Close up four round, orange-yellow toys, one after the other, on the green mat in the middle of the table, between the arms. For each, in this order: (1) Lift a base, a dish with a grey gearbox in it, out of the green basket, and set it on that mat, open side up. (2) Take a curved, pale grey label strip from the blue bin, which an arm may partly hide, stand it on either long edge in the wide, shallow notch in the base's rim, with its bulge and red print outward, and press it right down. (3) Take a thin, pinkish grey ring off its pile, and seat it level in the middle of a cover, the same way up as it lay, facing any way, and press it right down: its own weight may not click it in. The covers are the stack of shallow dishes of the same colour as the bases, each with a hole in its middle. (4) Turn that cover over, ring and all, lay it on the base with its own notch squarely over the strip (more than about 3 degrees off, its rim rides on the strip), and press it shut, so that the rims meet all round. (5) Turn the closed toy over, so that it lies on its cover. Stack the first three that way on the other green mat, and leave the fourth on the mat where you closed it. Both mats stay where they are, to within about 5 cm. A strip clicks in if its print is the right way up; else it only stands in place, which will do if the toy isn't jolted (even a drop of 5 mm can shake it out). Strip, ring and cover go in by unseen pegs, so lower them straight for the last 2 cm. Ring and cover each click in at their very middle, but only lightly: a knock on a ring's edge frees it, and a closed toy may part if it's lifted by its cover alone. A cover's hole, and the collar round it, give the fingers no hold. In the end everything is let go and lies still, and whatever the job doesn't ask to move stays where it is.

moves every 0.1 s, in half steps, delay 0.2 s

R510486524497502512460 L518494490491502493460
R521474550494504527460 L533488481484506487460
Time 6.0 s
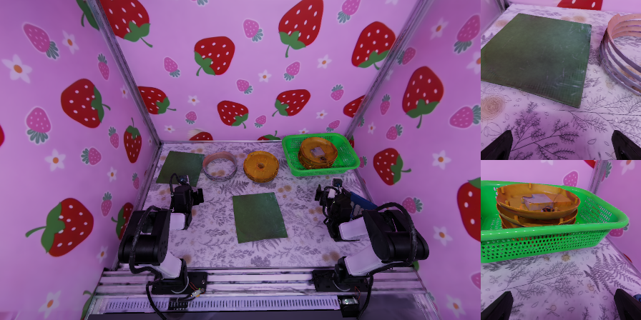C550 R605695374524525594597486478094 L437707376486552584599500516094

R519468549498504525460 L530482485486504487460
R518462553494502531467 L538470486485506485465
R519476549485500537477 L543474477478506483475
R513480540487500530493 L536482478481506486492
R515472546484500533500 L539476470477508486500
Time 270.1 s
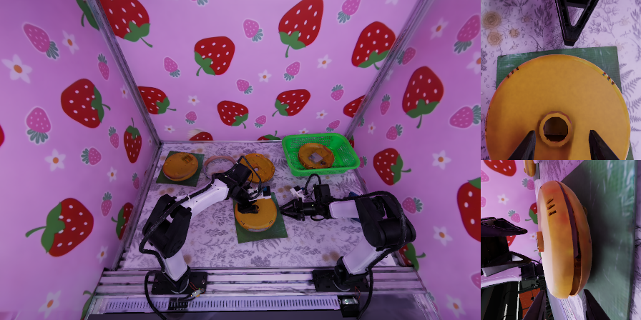C550 R544702347405532507532595496033 L517696348557582501506498400050

L503492503
L502498499
L499500498
hold
L500518500
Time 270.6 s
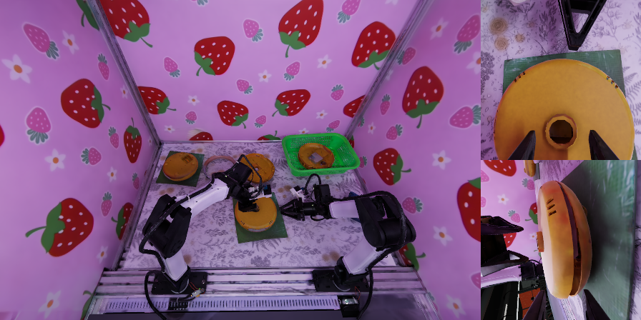C550 R544702347405532507532595496033 L518694349557582503506500400050

L500536500
L499544498
L495552493
L495544493
L496536495
L496534495
L495534493
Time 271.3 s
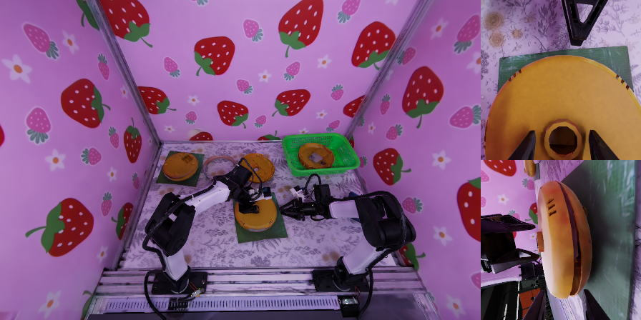C550 R544702347405532507532595496033 L518699350558582504506500400050

L494530492
L494524492
L494520492
L493520490
L491520489
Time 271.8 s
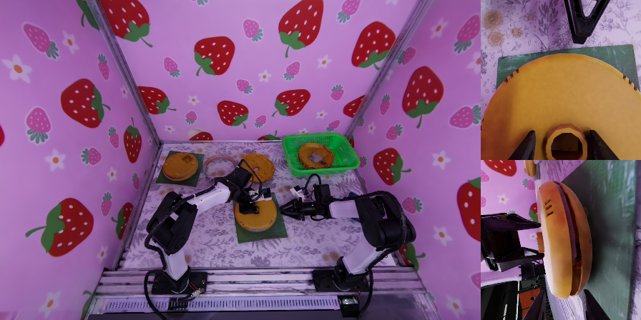C550 R544702347405532507531595496033 L519702350558581505506501400050

L491520489
L492518491
L494514492
L496488495
L496468495
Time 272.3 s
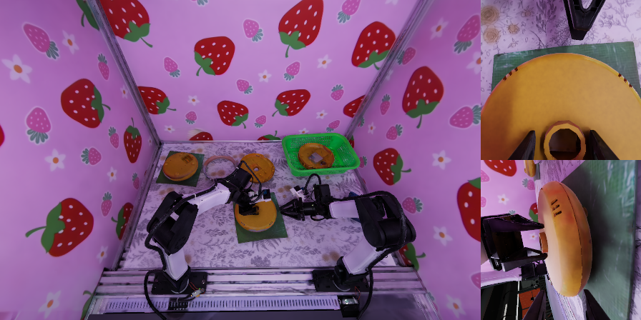C550 R544702347405532507531595496033 L518703350558581504506501400050

L496448495
L497430497
L501434502
L501444502505500496500
L500456500505500496500
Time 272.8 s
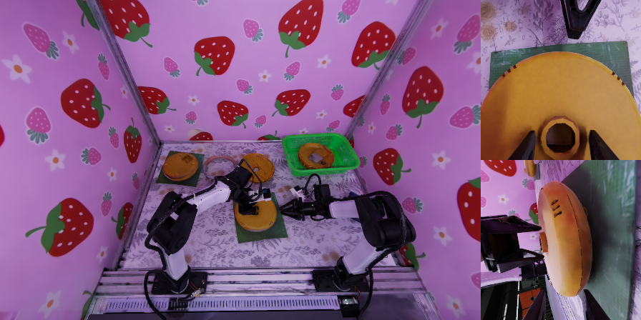C550 R544702347405532507531595496033 L518701349556583501506497400050

L501460502505500496500
L504458505507500495500
L505458507508500494500
L506462508508500492500
L504474505507500495500
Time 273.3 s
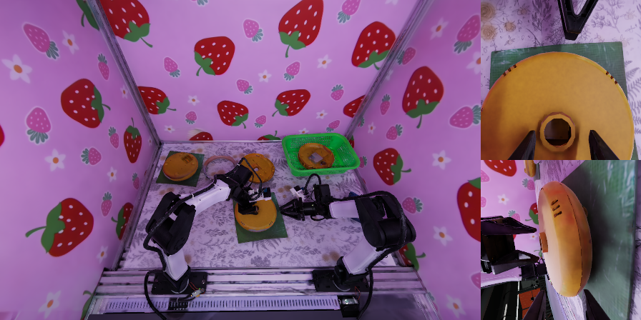C550 R544702347405532507531595496033 L517699348555583500506496400050

L503490503
hold
hold
hold
R510492498 L483500496489490496508
